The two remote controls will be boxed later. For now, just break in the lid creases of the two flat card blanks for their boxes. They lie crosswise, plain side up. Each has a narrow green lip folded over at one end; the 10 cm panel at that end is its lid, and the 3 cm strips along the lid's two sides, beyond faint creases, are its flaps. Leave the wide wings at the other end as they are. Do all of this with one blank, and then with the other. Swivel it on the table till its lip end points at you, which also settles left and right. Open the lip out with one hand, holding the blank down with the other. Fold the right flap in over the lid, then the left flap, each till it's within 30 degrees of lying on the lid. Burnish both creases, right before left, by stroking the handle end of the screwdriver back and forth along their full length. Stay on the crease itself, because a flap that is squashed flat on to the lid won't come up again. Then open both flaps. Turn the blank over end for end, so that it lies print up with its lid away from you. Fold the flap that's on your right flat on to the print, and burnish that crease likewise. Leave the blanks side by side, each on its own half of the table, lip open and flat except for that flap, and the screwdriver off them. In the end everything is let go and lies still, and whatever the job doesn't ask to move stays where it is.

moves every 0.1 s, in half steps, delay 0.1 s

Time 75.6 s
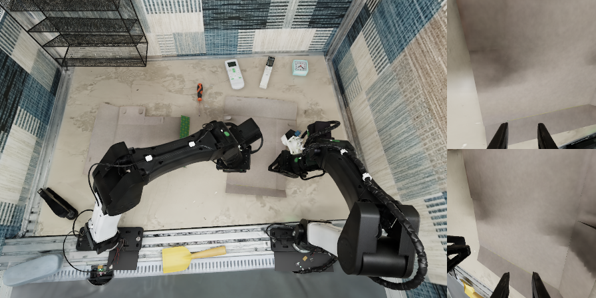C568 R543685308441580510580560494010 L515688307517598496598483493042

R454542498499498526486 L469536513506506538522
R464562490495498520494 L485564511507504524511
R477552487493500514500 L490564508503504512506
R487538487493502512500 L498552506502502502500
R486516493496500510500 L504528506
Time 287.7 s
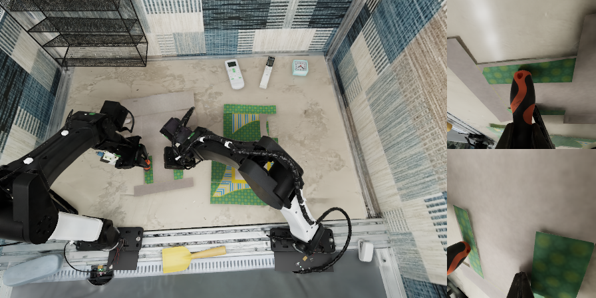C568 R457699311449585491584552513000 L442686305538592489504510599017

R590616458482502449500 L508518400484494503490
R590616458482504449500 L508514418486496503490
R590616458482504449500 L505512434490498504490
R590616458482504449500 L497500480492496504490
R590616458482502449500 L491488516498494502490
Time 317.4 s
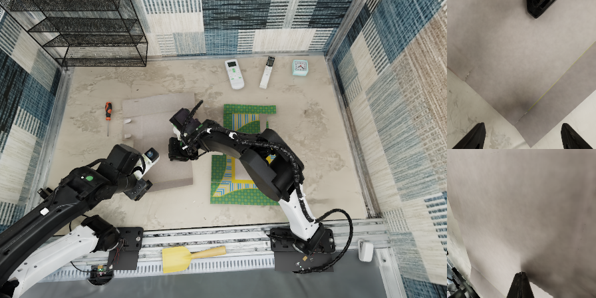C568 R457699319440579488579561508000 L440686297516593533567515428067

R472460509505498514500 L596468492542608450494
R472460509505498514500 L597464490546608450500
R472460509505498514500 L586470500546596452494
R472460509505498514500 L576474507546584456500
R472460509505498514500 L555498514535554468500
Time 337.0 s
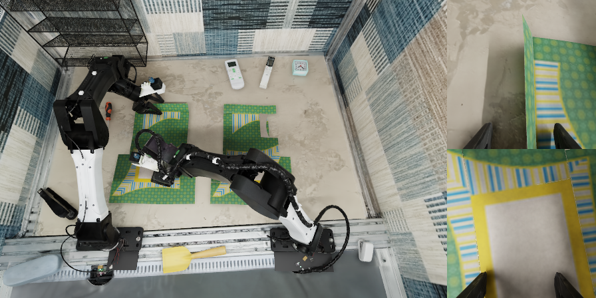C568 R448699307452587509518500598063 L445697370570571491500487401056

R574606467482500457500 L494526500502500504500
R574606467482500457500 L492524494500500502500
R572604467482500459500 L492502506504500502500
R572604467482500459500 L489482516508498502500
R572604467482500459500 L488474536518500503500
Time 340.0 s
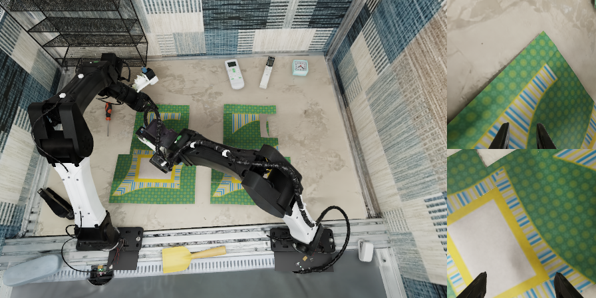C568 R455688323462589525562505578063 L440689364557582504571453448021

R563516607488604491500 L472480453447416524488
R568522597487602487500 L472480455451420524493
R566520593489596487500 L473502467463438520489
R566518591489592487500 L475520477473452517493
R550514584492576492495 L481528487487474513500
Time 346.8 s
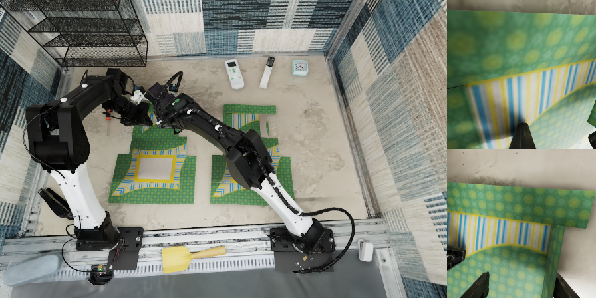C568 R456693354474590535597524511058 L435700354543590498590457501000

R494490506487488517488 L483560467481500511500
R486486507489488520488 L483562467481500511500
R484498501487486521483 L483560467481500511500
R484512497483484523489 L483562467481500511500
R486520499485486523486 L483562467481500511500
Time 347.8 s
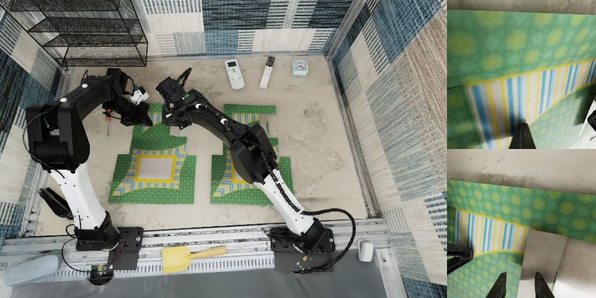C568 R454697356458588523591540514026 L435700354543590498590457501000

R494522494498494508500 L512444509506500490500
R500520492496494504500 L504428502504500494500
R505518486492494502500 L498418510512498497500
R507516484490494500500 L493408524520498499500
R507484476492490498500 L478430541532494505514
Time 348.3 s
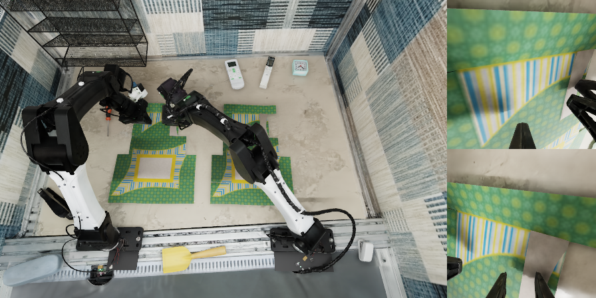C568 R453697357456587524590541515026 L435691355543590501590457500001

R507454468492486496500 L464456552542492512506
R493412468506472498500 L435464559557484523507
R473374473524458507500 L411460564573478529500
R462396444538432506509 L393440565584474536513
R460418418550412502509 L383420571594472538510
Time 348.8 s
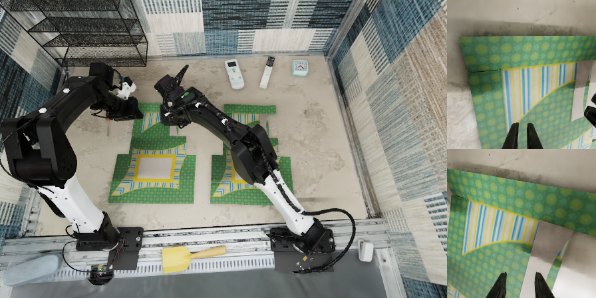C568 R453690353457587522588536529029 L424688357530592525595469499013

R467440388552400498513 L385412567594474538514
R465456378552396496508 L389412561592474536509
R470462377550398496513 L395414555588476536512
R473464379548400496509 L402412550586480536508
R475460387546406500512 L410428550579482534511
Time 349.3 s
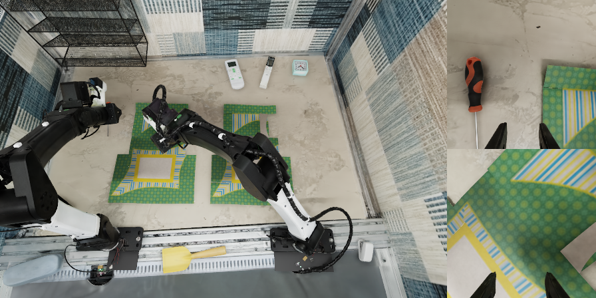C568 R449691324456589513552513585052 L403683358502575566599490508035

R473458393542412502507 L416444548573484531507
R476480411532432505508 L430468547561488527507
R479506427524448505505 L444484544551490522500
R494518460512472505500 L466514543535496516500
R503518486504490506500 L484538537522500509500
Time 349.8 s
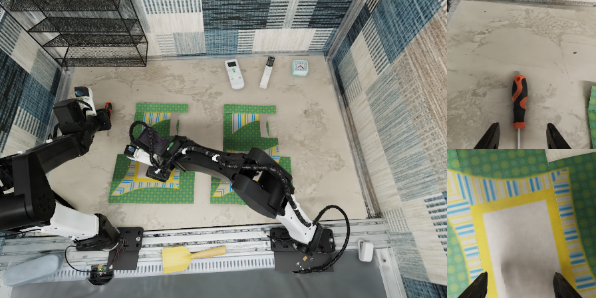C568 R447695307456590508519500598062 L393687359490562578599498515043

R500496504502498508500 L492526540516502507500
R500486508500500508500 L496508542516504505500
R498482508500500508500 L496482536518504505500
R498482508500500508500 L495466530520502505500
R498482508500500508500 L495458530520504505500
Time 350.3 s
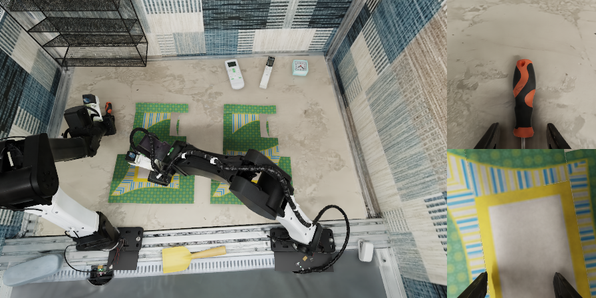C568 R447696307456589509518499598062 L393697360490564576599498515043

R498482508500500508500 L497460530520504505500
R498482508500500508500 L497460530520504505500
R498482504500498508500 L497460530520504505500
R498484502500498508500 L497460530520504505500
R500484498498498506500 L497460530520504505500
R498484496 L495462528518502505500
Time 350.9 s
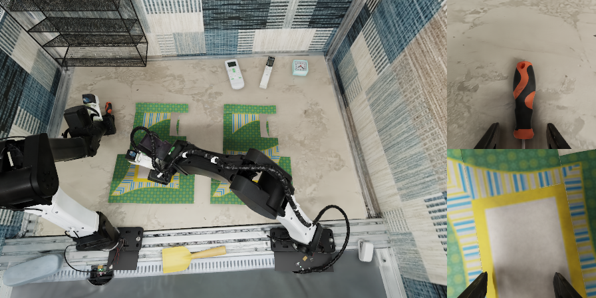C568 R447696308454589509519500598062 L393696361490563577599499515043

R496486496 L497468524516502505500
R498492498 L497474518512502503500
L499484512508502502500
L500492506
hold
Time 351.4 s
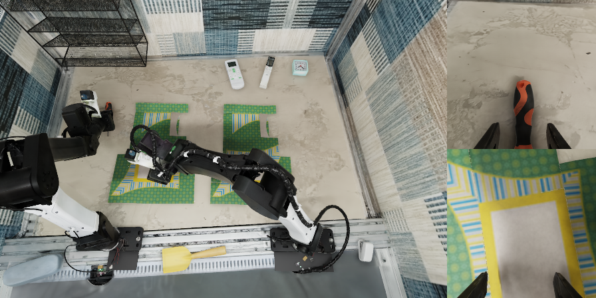C568 R446694308452588508518501598062 L392692364489557582599500513043

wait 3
L498514494
L496526490498502500500
L500538492
L507552488
L511562482490502498500
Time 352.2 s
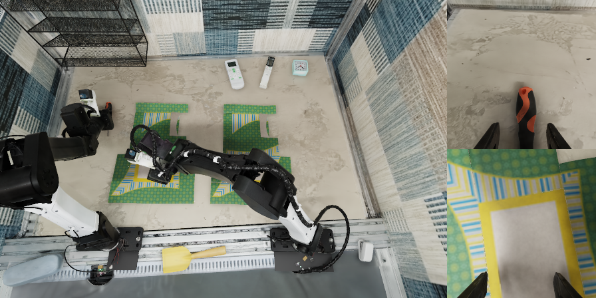C568 R446694308452588508518501598062 L391694365489555583599500513043

L511562478488502497500
L507536486494502498500
L506516492
L506512492
L506512490
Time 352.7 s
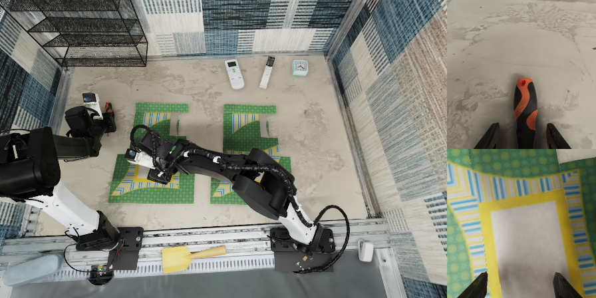C568 R446694308452588508518501598062 L392697365490556582599500512043

L506512490
L504514490
L504512490
L504512490
L504512490
L504512490
L504512490
L504512492
L504510494
L502506496
L500506496
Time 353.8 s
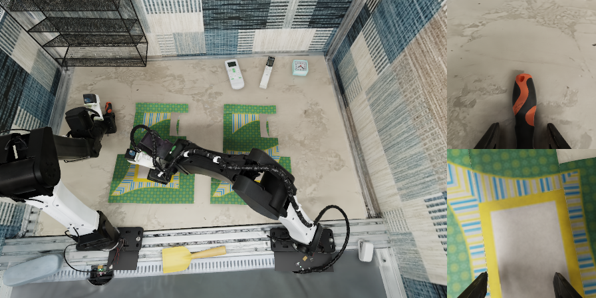C568 R446694308452588508518501598062 L392698364491557582599499512043

L500504498
hold
hold
hold
L500516496500498500471
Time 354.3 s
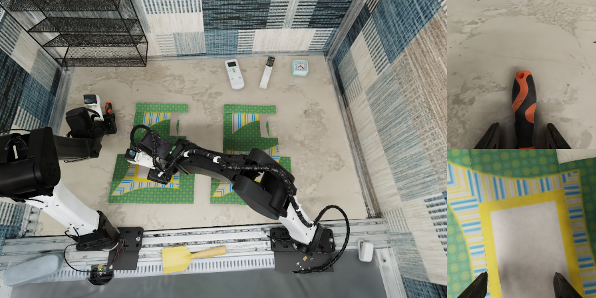C568 R446694308452588508518501598062 L392698363491558581599499512043

L500530492498498500471
L498520498500498500470
L498506504502500500484
L498498504500500500484
L498490508502500500485
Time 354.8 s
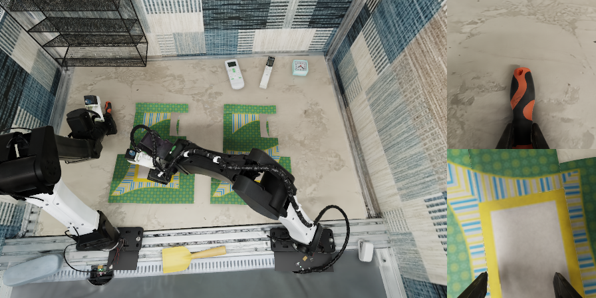C568 R447694308453588508518501598062 L392699364491557582599499512017

L498490500496498500490
L500490494490498498490
R500498504 L496464492490498498490
R498494508502502502500 L492436494492498498490
R497492512 L491442476492492496490
R497490514 L492456462490488494490
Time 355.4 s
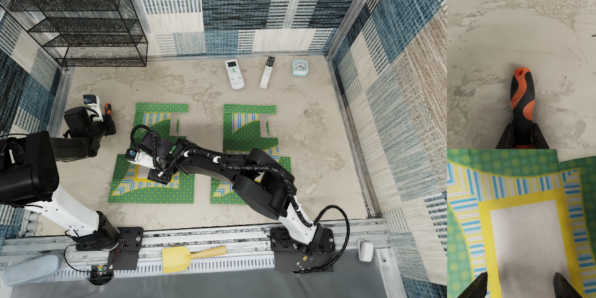C568 R447694308453588508518501598062 L393695361491562578599499512017

R497492512 L508464448481474485490
R498494510 L527468437471462475490
R498500500 L549478444461450466490
R498502494500498500500 L566486459456442462490
R498502494 L575488475454438460490
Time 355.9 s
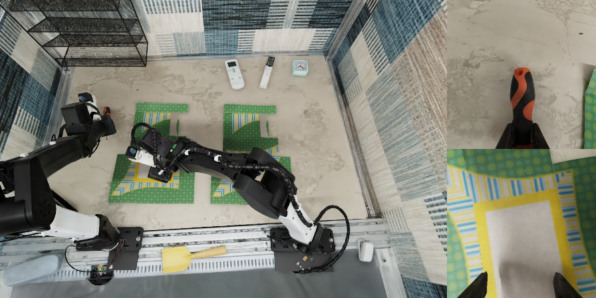C568 R447694309452588509519501598062 L401688353490575566595488528017

L579488474452434460490
L585494470448434458490
L590498464444432455490
L598496464440432453490
L606490465438430453490
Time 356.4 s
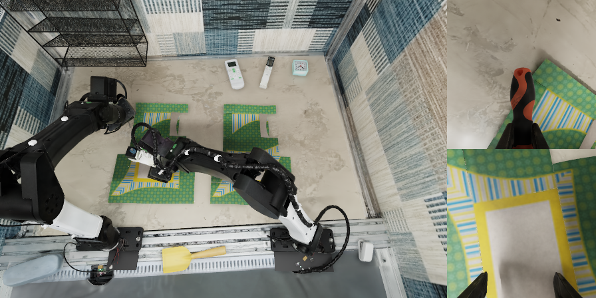C568 R447694309452588509519500598062 L422683355496591542576475560017

L615486471438432451490
L621484469436432449490
L621484471434434449490
L623482474434434449490
L621482489440442449490
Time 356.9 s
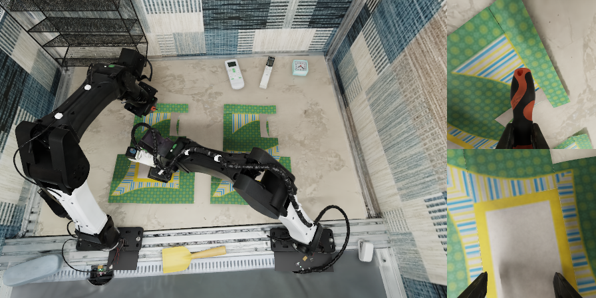C568 R447694309452588509519500598062 L447677360518597517543477587017

L618482503448446452490
L596504512466462462490
L575526515479474473490
L540542494484488489490
L517544485488496499490
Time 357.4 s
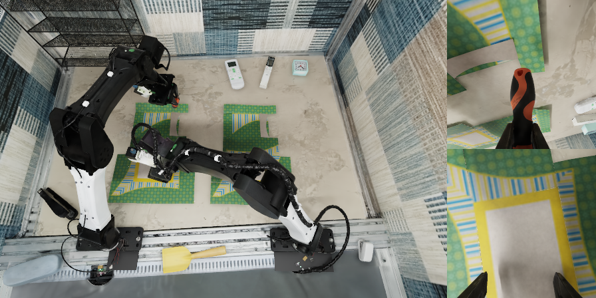C568 R447694309453588508518500598062 L464678365536593509521483596017

L499528484490496502490
L491516486490496502490
L490504492492496502490
L494504490492496502490
L494504490492496502490
L494504490492496502490
L494504490492496502490
L494504490492496502490
L496504490494496502490
L496502494496496502490
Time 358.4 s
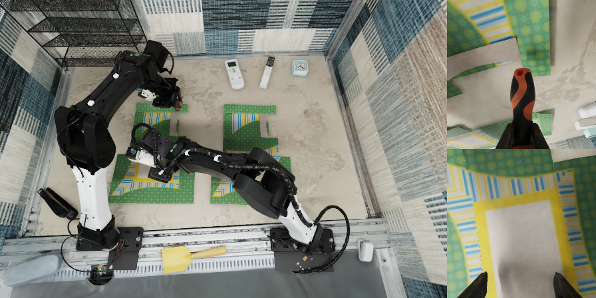C568 R447694309452588509518500598062 L465681364536593507521485597017

L496502494
L498502496
L498502496
hold
hold
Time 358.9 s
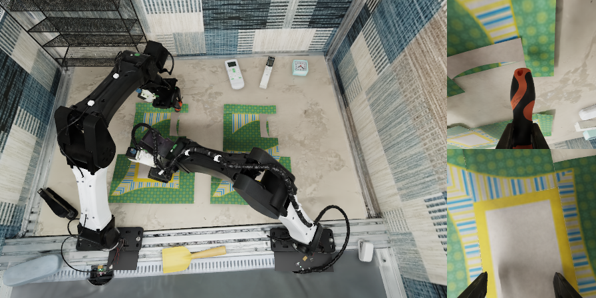C568 R447694309452588509518500598062 L464681364535593506519486597017

hold
R498512494 L488508499
R496524490500496500500 L478514499498498500490
R498532494 L476516501
R498536502500500500500 L480512505
R508550502498502496500 L492508506
R516568497494502490500 L502506504504504498490
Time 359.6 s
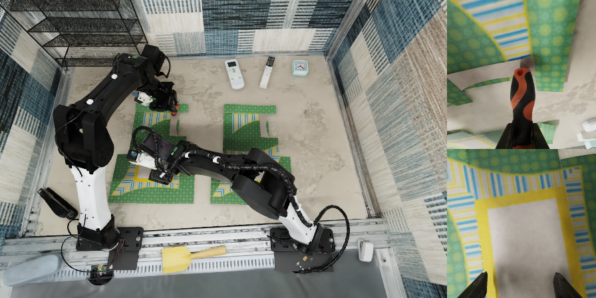C568 R447696308451587509517500598062 L460685362534594503517491598017

R547594484489502473500 L510504500504506498490
R573608473484502461500 L516504499504506498490
R588618466480502453500 L517514487498506500490
R604632459476502445500 L515524479492504502490
R622648451475502437500 L512522450482504501490
R637664446471502431500 L511522422472504503490
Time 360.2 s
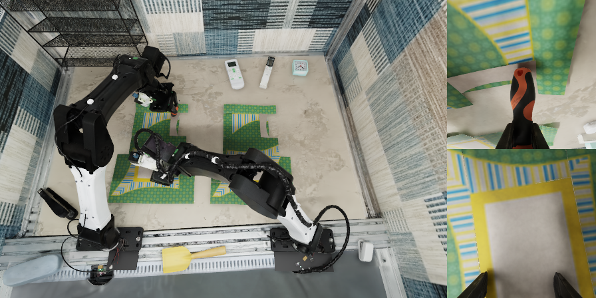C568 R447699308452588508517500598062 L461686362533594503517491598017

R651678439469502425500 L512518406468504501490
R665692429466502418500 L513518390462504500490
R653678435467502424500 L509516386460502500490
R639664442471502431500 L503514386460500502490
R637662442471502431500 L501512390464500502490
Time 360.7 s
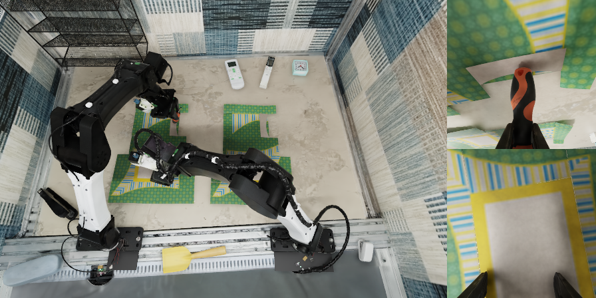C568 R447699308452588508517500598062 L463686353535594497518496598017

R639664442469502431500 L501510394468500503490
R641666440469502429500 L498504412476502501490
R641666440469502429500 L497500432484502501490
R641666440469502429500 L495494474492500500490
R641666440469502429500 L494490508498496500490
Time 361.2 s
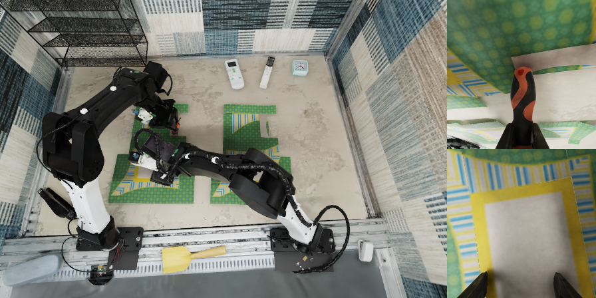C568 R447699308452588508517500598062 L463686343535593491519503598017

R641666440469502429500 L495512516498498502490
R641666440469502429500 L499536516500500504490
R641666440469502429500 L494534538508500504490
R641666440469502429500 L493524562516500505490
R641666440471502429500 L492524580520500503490
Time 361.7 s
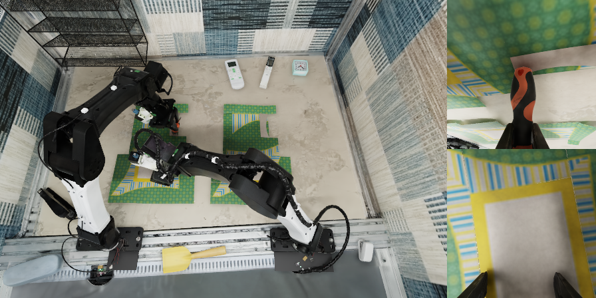C568 R447699308452588508517500598062 L463686345535593491519503598017

R641666442471502429500 L490524592524500503490
R641666442469502429500 L488524596526500505490
R641666440469502429500 L490524598528502505490
R641666440469502429500 L490524592526502505490
R641666440469502429500 L490524584524502505490
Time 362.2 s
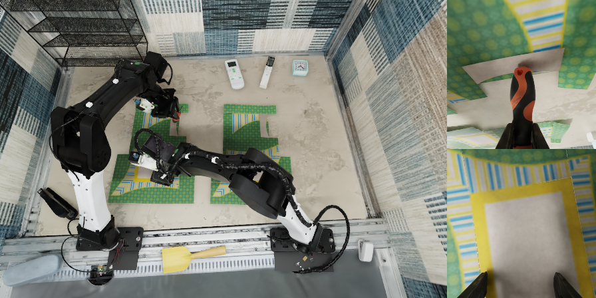C568 R447699308452588508517500598062 L463686358536593502517492598017

R641666440469502429500 L499508560518504503490
R641666440469502429500 L508494540514506501490
R641666440469502429500 L511482517508506500490
R641666440469502429500 L514470499504506498490
R641666440469502429500 L509496476494506500490
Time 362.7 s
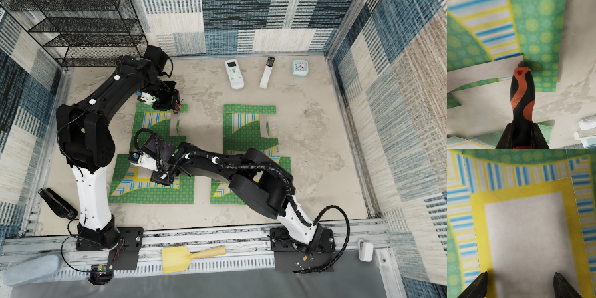C568 R447699308452588508517500598062 L463685365535593507517486598017

R641666440469502429500 L504526458484504503490
R641666440469502429500 L501526434476504503490
R641666440469502429500 L500518414468504505490
R641666440469502429500 L501516396464504504490
R641666440469502429500 L501514386460504502490
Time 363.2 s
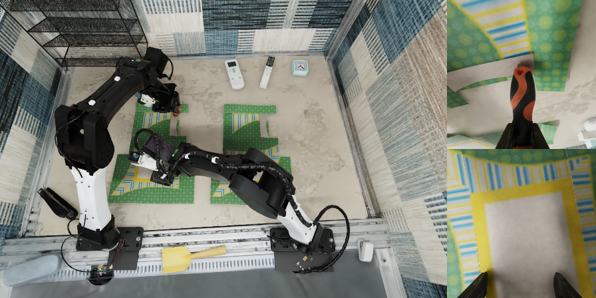C568 R447699308452588508517500598062 L463686360534594504518490598017

R641666440471502429500 L499514380458502502490
R641666440471502429500 L499512382458500502490
R641666440469502429500 L499510390464500502490
R641666440469502429500 L501508394468500503490
R641666440469502429500 L498504412476502503490
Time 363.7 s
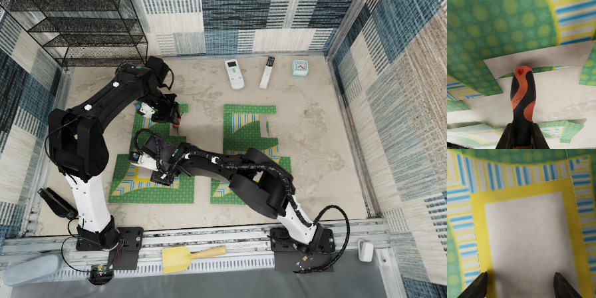C568 R447699308452588508517500598062 L464686346535593492519501598017

R641666440469502429500 L497498432484502501490
R641666440469502429500 L493492474492500502490
R641666440469502429500 L492486508498498500490
R641666440469502429500 L489510518500498502490
R641666440469502429500 L487534521502498504490
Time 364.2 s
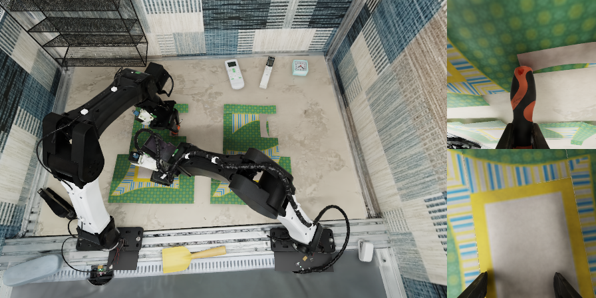C568 R447699308452588508517500598062 L464685343535593491519503598017

R641666440469502429500 L486536539508500504490
R641666440469502429500 L491524562516500503490
R641666440469502429500 L493522578520502503490
R641666440469502429500 L490522592524500505490
R641666440469502429500 L488522596526502505490
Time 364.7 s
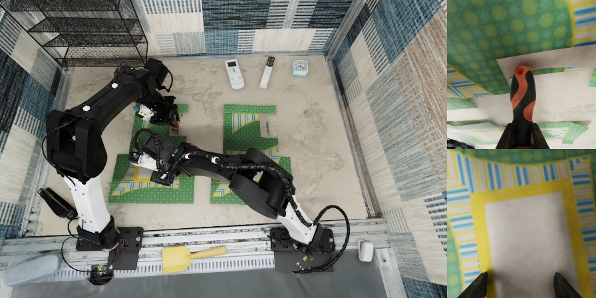C568 R447699308452588508517500598062 L463686351535593496517498599017

R641666440469502429500 L488522596528502505490
R641666440469502429500 L490522590526502505490
R641666440469502429500 L490522584522502503490
R641666442471502429500 L495514564518504503490
R641666442471502429500 L498504546514504501490
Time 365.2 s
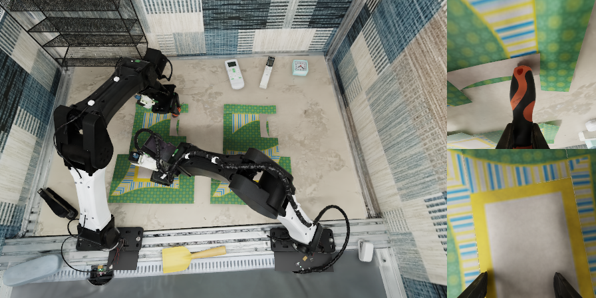C568 R447699308452588508517500598062 L463686363535593505516488598017

R641666440469502429500 L498502542512504503490
R641666440469502429500 L500498548514504503490
R641666440469502429500 L496522536508504504490
R641666440469502429500 L491544516500504506490
R622652447473502437500 L490550500496504506490
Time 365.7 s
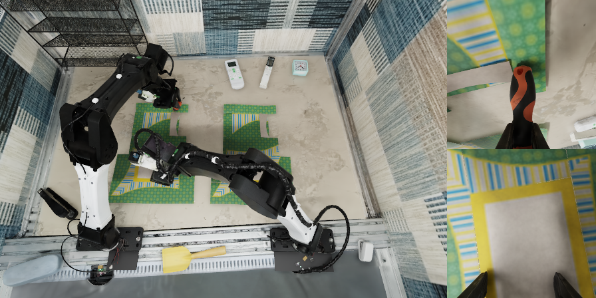C568 R447699308452588508517500598062 L463687368534594509517485597017

R604636455476502445500 L490554490492504506490
R549578476487500471500 L496532500498504504490
R496522500498500498500 L500508510506504500490
R486490507502500504500 L505482512510506498490
R473458513505500512500 L509458514512506495490
R488448505502500506500 L500448502506506498490
R502436500500500500500 L490438490498506504490
R504420508500504502500 L479416513518514511490
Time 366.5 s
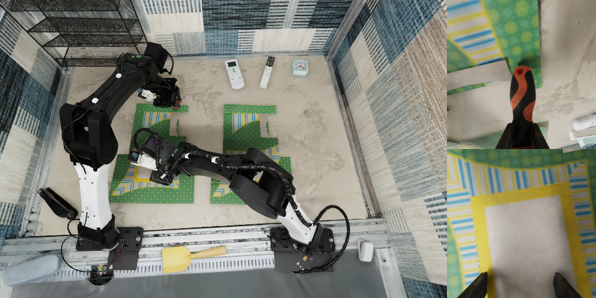C568 R447697308452587508517500598062 L463683368534594509517484597017

R503404516502508506500 L468408537535524516490
R533414522502518506500 L437444527543536530490
R571430525500528502500 L409466514546544542490
R563460517498522498500 L434480493529530527490
R537486514498514496500 L476478495516514509490
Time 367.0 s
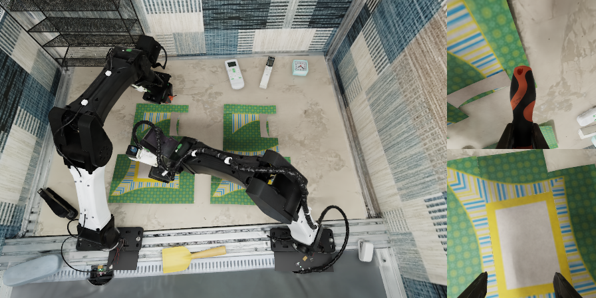C568 R453684308450586511522500597062 L452679367521597515536478591017

R512500511500508496500 L506474510512506499490
R510506506498506494500 L510476510510504496490
R510506506498506494500 L508476508510504496490
R510506506498506494500 L508476508510504496490
R508506506498506494500 L508476510510504496490
R508506506500506496500 L508476508510504496490
R506504506500506496500 L508476508510504498490
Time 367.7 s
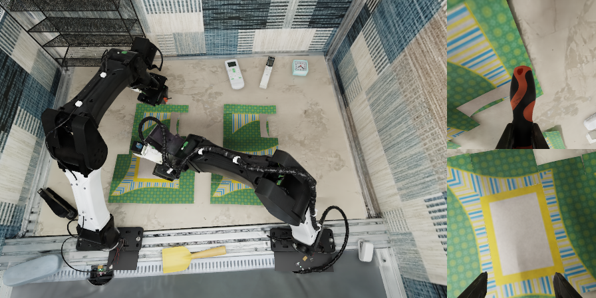C568 R454684309451586512524500597062 L452679368521596517537476590017

R504502506 L506478506508504498490
R502502504 L506482502506502498490
L504490502
R498500504
R496498504
